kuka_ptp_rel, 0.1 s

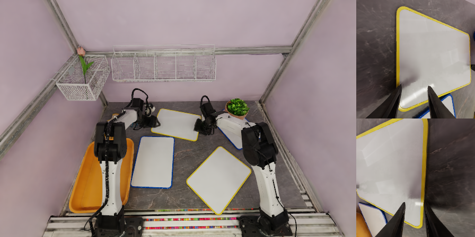R joints 22 134 102 -34 -12 41, 487 -68 23, 29 33 -90, -22 -89 -41, 33. L joints -4 136 105 -35 28 1, 531 195 31, 31 -49 -82, -26 -87 42, 48. Camera -45 56 793, 63 -1 -77, -1 -100 0

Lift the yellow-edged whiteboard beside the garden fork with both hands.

R: PTP_REL {A1 -0.04, A2 -0.09, A3 -0.11, A4 0.02, A5 -0.04, A6 -0.03}
R: GRIP(33.9)
L: PTP_REL {A1 -0.05, A2 -0.03, A3 0.04, A4 -0.03, A5 0.01, A6 -0.06}
L: GRIP(47.9)
